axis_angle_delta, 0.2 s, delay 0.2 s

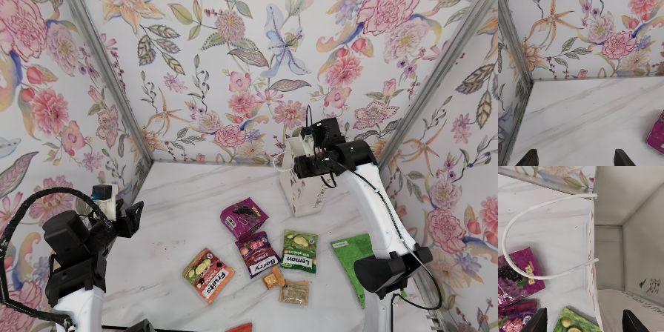R 467 -135 300, 57 18 -80, 30 -95 0, 57. L 298 376 300, 96 -8 -28, -8 -100 1, 58. Camera -44 23 834, 69 3 -72, 5 -100 0

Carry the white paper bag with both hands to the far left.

right position: -0.1 0.0 -0.1; rotation: 0.64 0.32 0.70 0.2; gripper: 5.6
left gripper: 5.7
